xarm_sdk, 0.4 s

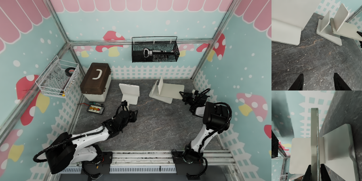R 463 -344 118, 86 48 -20, -11 -20 -97, 12. L 272 59 145, 76 -47 -44, -25 -85 47, 49. Camera -125 45 883, 63 0 -78, 0 -100 0
right.set_servo_cartesian([462.7, -344.4, 117.6, -101.5, -6.8, -59.4])
right.set_gripper_position(109)
left.set_servo_cartesian([272.1, 59.5, 145.0, 133.1, -49.6, 22.9])
left.set_gripper_position(446)

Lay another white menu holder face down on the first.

right.set_servo_cartesian([468.1, -341.5, 100.6, -100.0, -5.8, -61.7])
right.set_gripper_position(0)
left.set_gripper_position(456)
